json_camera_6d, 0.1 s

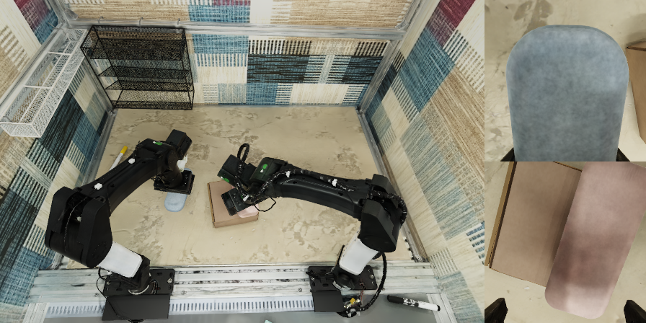R 4 117 828, -17 30 94, 88 -38 28, 92. L -207 92 869, -1 46 89, 99 12 -5, 62. Camera 882, 3 -57 -82
{"right": {"position": [0.004, 0.117, 0.828], "rotation": [-0.440, -0.875, 0.202, 0.881, -0.378, 0.284], "gripper": 0.092}, "left": {"position": [-0.207, 0.092, 0.869], "rotation": [0.130, -0.879, 0.459, 0.991, 0.120, -0.051], "gripper": 0.062}}

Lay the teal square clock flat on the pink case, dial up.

{"right": {"position": [0.005, 0.174, 0.765], "rotation": [-0.791, -0.611, 0.031, 0.552, -0.692, 0.466], "gripper": 0.092}, "left": {"position": [-0.134, 0.086, 0.864], "rotation": [-0.165, -0.901, 0.401, 0.984, -0.125, 0.123], "gripper": 0.051}}
